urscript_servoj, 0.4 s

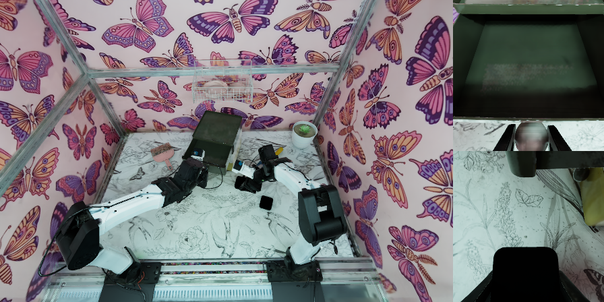R joints 13 94 63 -38 -34 -53, 325 -130 106, 15 62 -77, 96 -28 -5, 57. L joints -44 87 59 -11 -23 -17, 352 47 178, 77 -24 -59, -29 -96 0, 29. Camera -126 -66 895, 63 1 -78, -1 -100 -2
servoj([0.2322, 1.6454, 1.0945, -0.6612, -0.5990, -0.9277]) # right
rq_move(98) # right
servoj([-0.7730, 1.5265, 1.0344, -0.1982, -0.3928, -0.2914]) # left
rq_move(174) # left

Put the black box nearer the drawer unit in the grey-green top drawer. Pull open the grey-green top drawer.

servoj([0.2508, 1.5888, 1.1118, -0.6577, -0.5673, -0.8551]) # right
rq_move(108) # right
servoj([-0.8089, 1.4403, 0.9681, -0.2487, -0.4148, -0.3198]) # left
rq_move(185) # left
